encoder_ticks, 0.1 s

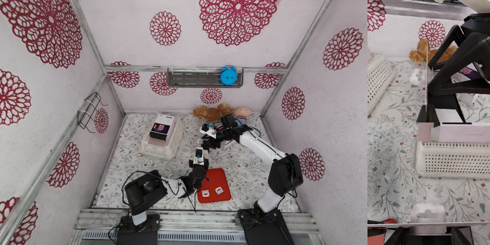R joints 20 99 80 -39 -40 -41, 357 -57 200, 18 73 -65, 97 -26 -2, 50. L joints -65 102 42 55 -51 -9, 299 -28 187, 97 -24 -5, -24 -97 8, 2. Camera -119 87 937, 65 -3 -76, -5 -100 0
2272,3170,2960,1602,1597,1578,50,1312,3211,2520,2672,1468,1944,2

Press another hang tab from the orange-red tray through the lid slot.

2279,3170,2959,1609,1599,1586,44,1318,3204,2507,2677,1494,1873,0
